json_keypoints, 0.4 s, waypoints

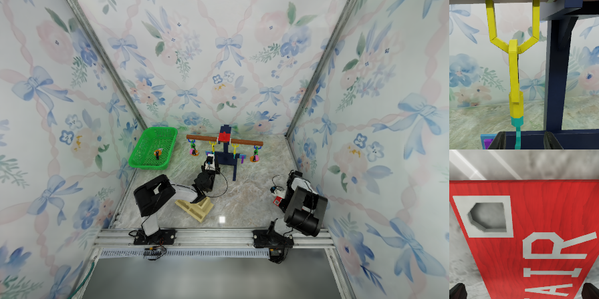R 162 -428 22, -15 -16 -98, 76 -65 -1, 91. L 373 9 211, 99 -14 9, -13 -99 -2, 33. Camera -121 -56 898, 63 0 -78, 0 -100 0
{"right": {"points": [179.5, -409.4, 139.6, 119.4, -391.8, 23.1, 203.7, -464.3, 21.8]}, "left": {"points": [254.7, 25.7, 200.1, 369.6, -16.8, 210.8, 376.6, 35.6, 212.1]}}

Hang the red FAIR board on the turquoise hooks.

{"right": {"points": [180.9, -413.3, 132.2, 122.5, -397.2, 14.4, 207.8, -469.7, 15.4]}, "left": {"points": [217.9, 32.8, 201.4, 334.3, -6.8, 206.5, 340.0, 47.0, 207.1]}}
